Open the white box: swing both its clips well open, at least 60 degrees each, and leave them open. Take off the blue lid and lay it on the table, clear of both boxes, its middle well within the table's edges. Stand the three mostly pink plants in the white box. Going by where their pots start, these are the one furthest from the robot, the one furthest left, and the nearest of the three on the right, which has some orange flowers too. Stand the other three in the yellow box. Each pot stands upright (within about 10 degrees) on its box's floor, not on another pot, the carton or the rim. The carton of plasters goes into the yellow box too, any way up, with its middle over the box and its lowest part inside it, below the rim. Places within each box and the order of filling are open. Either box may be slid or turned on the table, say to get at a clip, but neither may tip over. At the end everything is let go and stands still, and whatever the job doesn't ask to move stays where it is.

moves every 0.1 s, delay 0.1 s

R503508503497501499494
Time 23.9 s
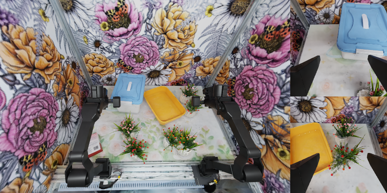C549 R596649377497565576600499504087 L445651374498566575600500502087

R505517506494502498495
R509530511490504497490
R513537513487505496491
R516547516483506496484
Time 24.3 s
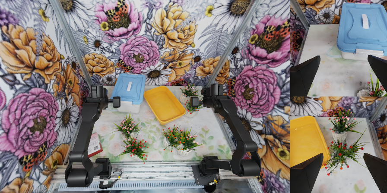C549 R598658380502573568600496501071 L445652374498566575600500502086

R518551517482507496490
R518548516483507496484
R517543515484506496500
R513532511488504497490
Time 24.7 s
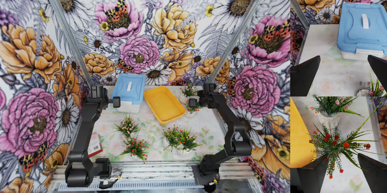C549 R605678387512587548599489494047 L445652374498566575600500502086

R509523508492503498500
R505510504496502499500
R501503502
hold
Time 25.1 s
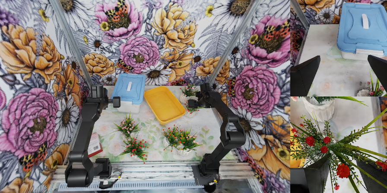C549 R608686389516591538599486492042 L445652374498566575600500502086

hold
hold
R500508507
R500517514
R500530514
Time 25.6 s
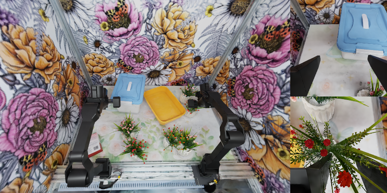C549 R608688391516591538599486491041 L445652374498566575600500502086

R500538511
R500535505
R500526502
R500513500501500500460
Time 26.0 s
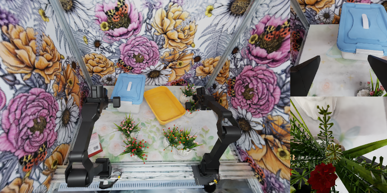C549 R608701394516591538599486491041 L445652374498566575600500502086

R500505500501500500460
R500500500500500500474
R500500500500500500491
R500500501500500500492
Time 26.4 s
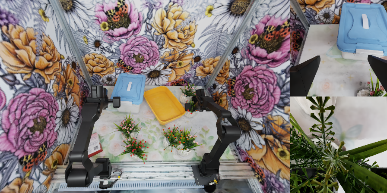C549 R608703394517591538599486491009 L445652374498566575600500502086

R500500500500500500492
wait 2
R500488500
R500475500
R500456500
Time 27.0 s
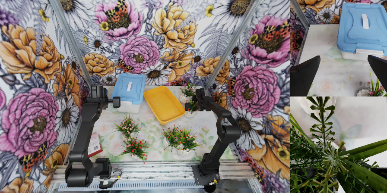C549 R608701394517591538599486491009 L445652374498566575600500502086

R500444500
R491440508502497500492
R481442516504494500492
R463464529506490500492
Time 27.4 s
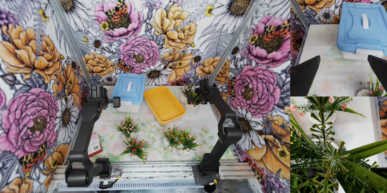C549 R606680396516590540599486493009 L445652374498566575600500502086

R450485537507487500492
R440498539506485500492
R439498536506485501492
R437497531507486501492
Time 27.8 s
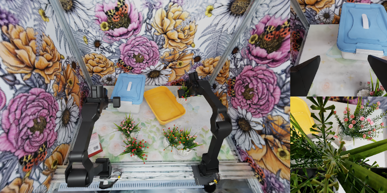C549 R586674410508587549598486510009 L445652374498566575600500502086

R436497528507486501492
R435500523506487501492
R435503520505487502492
R454521513500492500492
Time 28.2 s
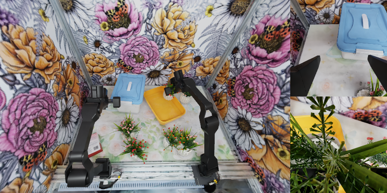C549 R560675420496583556595486528009 L445652374498566575600500502086

R472538508495496498492
R488545504492499498492
R496542502492500498492
R500533500494501498492
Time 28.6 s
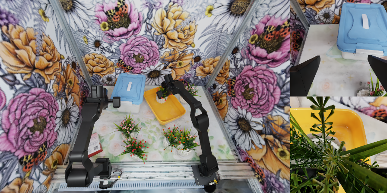C549 R550690422495586550593486534009 L445652374498566575600500502086

R500528500494501498492
R500522501495501499492
R500517501496501499492
R499509500
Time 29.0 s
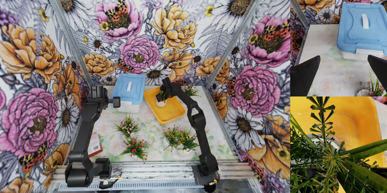C549 R550701422498590543593486534009 L445652374498566575600500502086

hold
hold
hold
R500499500500500500519
R500499500500500500519
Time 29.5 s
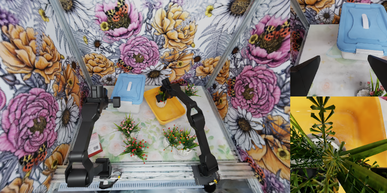C549 R550702422498591542593486534010 L445652374498566575600500502086

R500499501501500500517
hold
hold
hold
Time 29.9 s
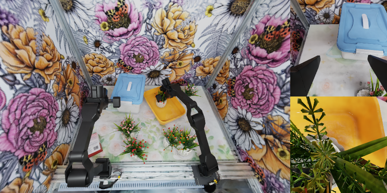C549 R550702422498590543593486534027 L445652374498566575600500502086

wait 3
R500490499502499501500
R500481499504499501500
R501463495507499503500
R501452491509498504500
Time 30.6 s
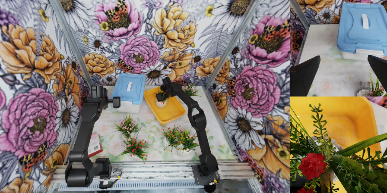C549 R550697422497589546593486533027 L445652374498566575600500502086

R505468468500497503520
R508489446490496501520
R511507434483496500525
R511510434482496500514
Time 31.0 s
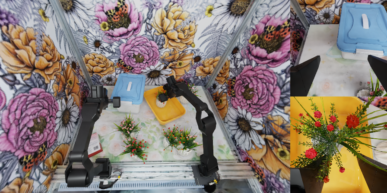C549 R552686407492590542592490538053 L445652374498566575600500502086

R512512439483496499521
R512513444484497499512
R508516464490498500510
R504520481495499500500
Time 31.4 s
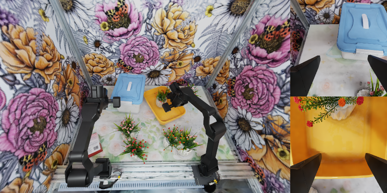C549 R557690384492597521590499543079 L445652374498566575600500502086

R501513494
R501504498
hold
hold
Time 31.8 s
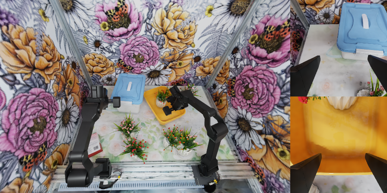C549 R558694381492598518590500543080 L445652374498566575600500502086

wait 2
R500512500
R500522501
R501532499
R502536496
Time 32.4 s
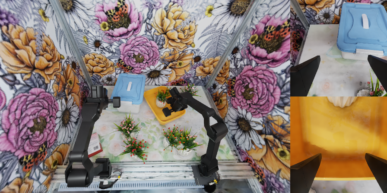C549 R558700381492598518590500543080 L445652374498566575600500502086

R505525488
R508511482
R511502476
R514502471
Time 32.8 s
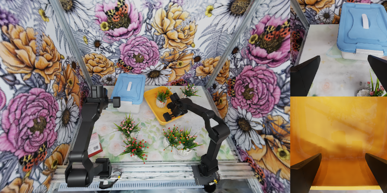C549 R560707376491598519590500543080 L445652374498566575600500502086

R516502466
R517502464
R515501468
R512502472
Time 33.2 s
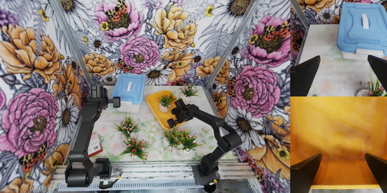C549 R567707363491598519590500543080 L445652374498566575600500502086

R507501485
R503501494
hold
hold
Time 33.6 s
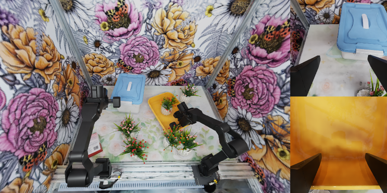C549 R569708358491598519590500543080 L445652374498566575600500502086

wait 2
R498490504
R496480508
R495460508
R497447503
R488454480506493499486
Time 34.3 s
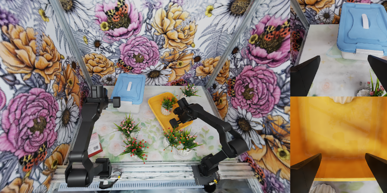C549 R568697360491598518590500543080 L445652374498566575600500502086

R479469457510487498486
R477486446513485499481
R483493444514485500489
R490498455512488501485
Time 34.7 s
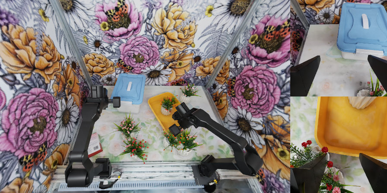C549 R561686343488595530581492558050 L445652374498566575600500502086

R494498467509490501500
R498499484504496501495
R499499495501499500505
hold
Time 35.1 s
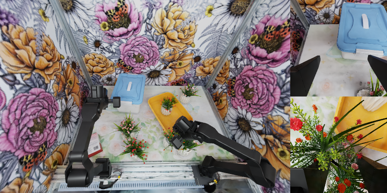C549 R559685331484591538574486565043 L445652374498566575600500502086

hold
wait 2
R495509506
R491518511
R491531512
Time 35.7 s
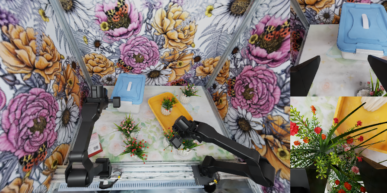C549 R558687333484591538575486565042 L445652374498566575600500502086

R492539510
R496536505
R499527502
R500514500500500500460
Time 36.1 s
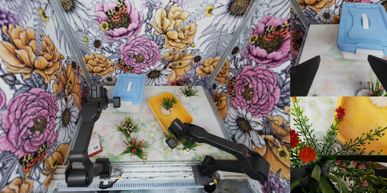C549 R555701336484591538575486565042 L445652374498566575600500502086

R500505500501500501460
R500500500500500500474
R500500500500500500492
R500500500500500500492
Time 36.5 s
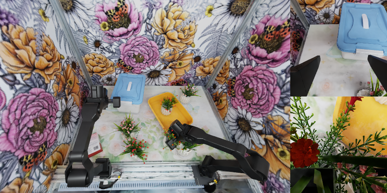C549 R556703336484591538575486565009 L445652374498566575600500502086

R500500500500500500492
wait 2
R500488500
R500476500
R499457500
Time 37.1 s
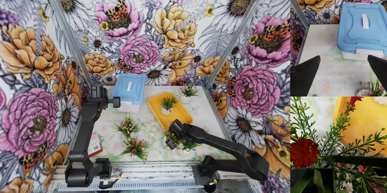C549 R556701336485591538575486565009 L445652374498566575600500502086

R500445500
R495439513501501501492
R491443525501503501492
R486465547501507501492
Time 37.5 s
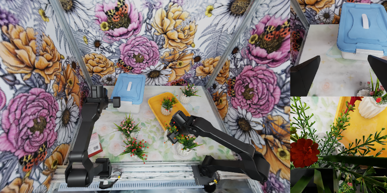C549 R554680339485591539576486564009 L445652374498566575600500502086

R484486561500509501492
R486498569501509500492
R486497569502508501492
R487497570504507502492
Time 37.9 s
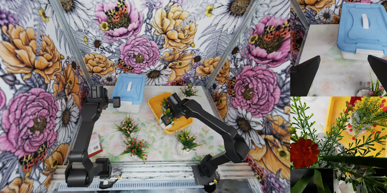C549 R548674363489591541583486555009 L445652374498566575600500502086

R488497570505506503492
R488496570507505504492
R487496569508504505492
R487498568509503505492
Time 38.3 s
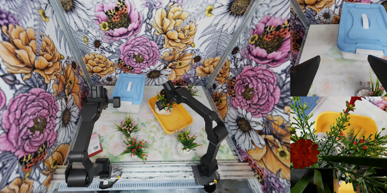C549 R543674392489587548587486546009 L445652374498566575600500502086

R488500568509503504492
R491518549503502502492
R495536532497502499492
R498544514493502497492
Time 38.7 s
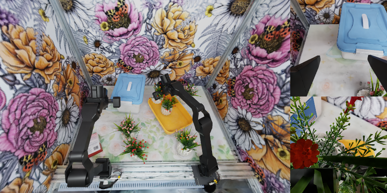C549 R539680414488583554589486542009 L445652374498566575600500502086

R499542505493502497492
R500534500494501497493
R500534500494501497494
R500527499494501497494
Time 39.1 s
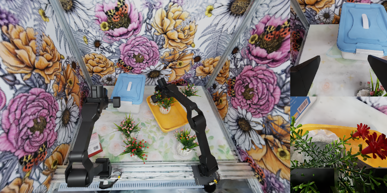C549 R538696416492588546590486542007 L445652374498566575600500502086

R500517500496501498494
R500508500
R501505500
R501505500
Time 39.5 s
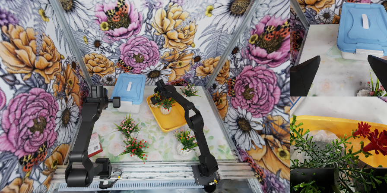C549 R538700416494590544590486542007 L445652374498566575600500502086

R500505499
R500505499
R501505499
R501505499
R501505499
R501505499
R501505499
R501505499
R501505499
R501505499
R501505499499500500521
R501505499499500500521
R501505499499500500518
hold
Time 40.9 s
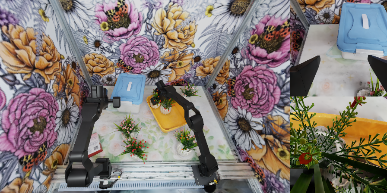C549 R538702416494590543590486542029 L445652374498566575600500502086

hold
hold
hold
R500489500502500501500
R500480500504499501500
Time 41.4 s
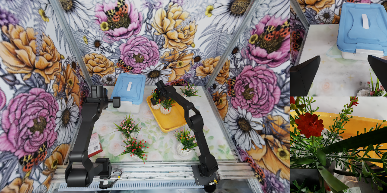C549 R538702416494590543590486542027 L445652374498566575600500502086

R496462497508498504500
R492450493510496506500
R474462476506492505500
R459481461502488504500
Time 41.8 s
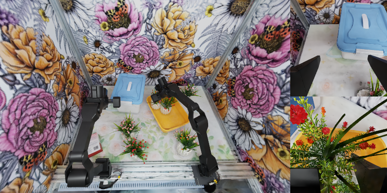C549 R536687414487585551589487544027 L445652374498566575600500502086

R451497450498486503500
R454500449496486502500
R459501447496487502505
R461501445496487502505
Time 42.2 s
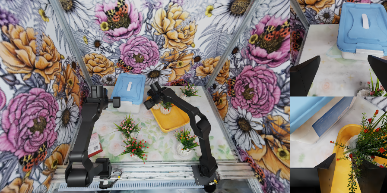C549 R518684395475586545579491560028 L445652374498566575600500502086

R464502442496486502500
R466501440495485501500
R470501438495485501500
R473501437495486501500
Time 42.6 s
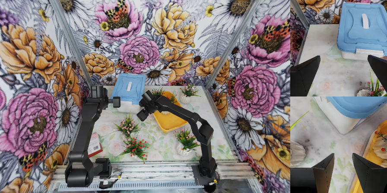C549 R504684371466588534566497575032 L445652374498566575600500502086

R477501436495485501500
R480501435495485501500
R485501433495484500506
R489502432495484500506
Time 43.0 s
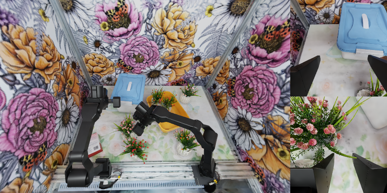C549 R496685345459589520549503587033 L445652374498566575600500502086

R494501432495484500505
R498501431495484499500
R501501436495485499500
R505502440495485499500
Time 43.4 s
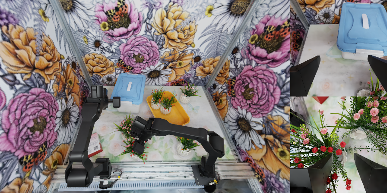C549 R494685317457590504528509595039 L445652374498566575600500502086

R506502455497489499500
R506501467498491499500
R503500484499496499500
R501500495
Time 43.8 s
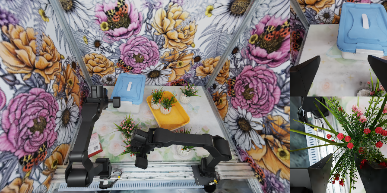C549 R496685301459591494515513598039 L445652374498566575600500502086

hold
hold
hold
R493509502
R486518504
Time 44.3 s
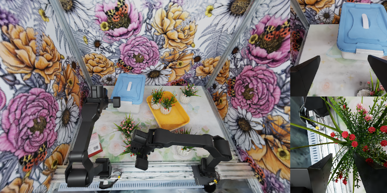C549 R496685300459591493514514598039 L445652374498566575600500502086

R485531504
R487538504
R493536503
R497528501
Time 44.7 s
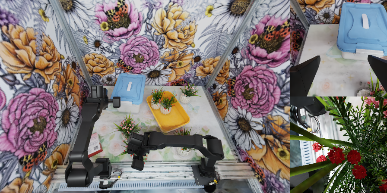C549 R491698302459591493514514598039 L445652374498566575600500502086

R500513500500500501461
R500505500500500500461
R500500500500501500477
R500499500500500500491
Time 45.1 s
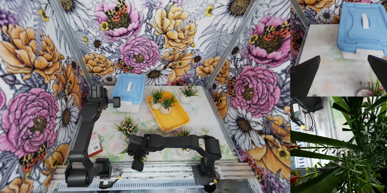C549 R491703302459591493514514598010 L445652374498566575600500502086

R500500500500500500491
R500500500500500500491
hold
R500488500
R500477500
R499458500
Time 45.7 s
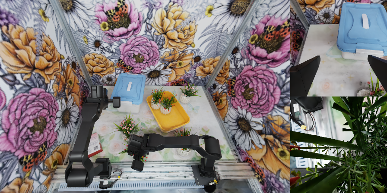C549 R491701302460591493515514598010 L445652374498566575600500502086

R500447500
R502441510500503501491
R505442521500506501491
R510463543500511501491
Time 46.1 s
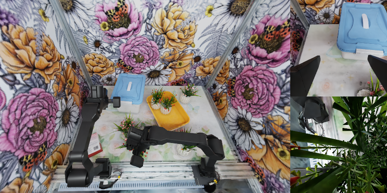C549 R491680304459591494517514598010 L445652374498566575600500502086

R514484558500515501491
R519499565500518500491
R521499564500518500491
R525499563500517500491
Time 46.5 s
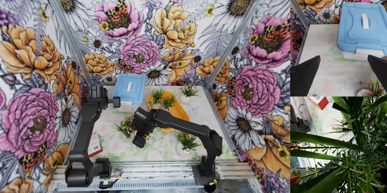C549 R497674327458591503537514592010 L445652374498566575600500502086

R527499562501517501491
R528499562502517501491
R528499561502517502491
R528498562502517503491
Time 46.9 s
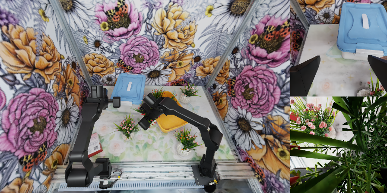C549 R507674352459590514558514580010 L445652374498566575600500502086

R528498562503517504491
R527498562504516504491
R527498562504515504491
R527497562505514504491
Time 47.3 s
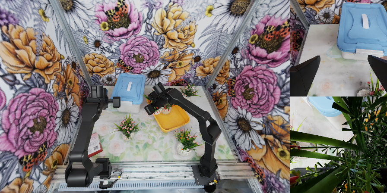C549 R518674377460587527574514566010 L445652374498566575600500502086

R527497562506514504491
R530498562507514504491
R531497560507514505491
R534501556507513504491
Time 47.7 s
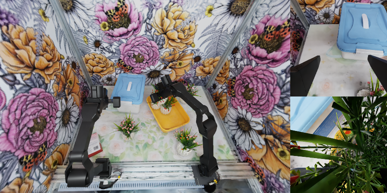C549 R529674402462583541585514551010 L445652374498566575600500502086

R536505553506512502491
R525524536500507499491
R514538520495503498491
R504543507492500497491
